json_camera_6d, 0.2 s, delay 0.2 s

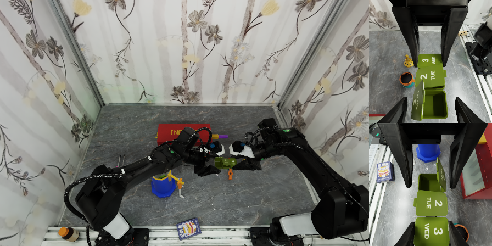R 205 162 769, -73 46 51, -3 -76 64, 41. L 130 167 772, 86 32 39, 2 76 -65, 64. Camera 891, 1 -63 -77
{"right": {"position": [0.205, 0.162, 0.769], "rotation": [-0.685, -0.451, -0.572, -0.035, -0.764, 0.644], "gripper": 0.041}, "left": {"position": [0.130, 0.167, 0.772], "rotation": [0.508, -0.567, -0.648, 0.016, 0.758, -0.652], "gripper": 0.064}}

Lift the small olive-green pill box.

{"right": {"position": [0.205, 0.162, 0.769], "rotation": [-0.685, -0.451, -0.573, -0.035, -0.765, 0.644], "gripper": 0.036}, "left": {"position": [0.129, 0.168, 0.772], "rotation": [0.508, -0.565, -0.650, 0.014, 0.760, -0.650], "gripper": 0.034}}
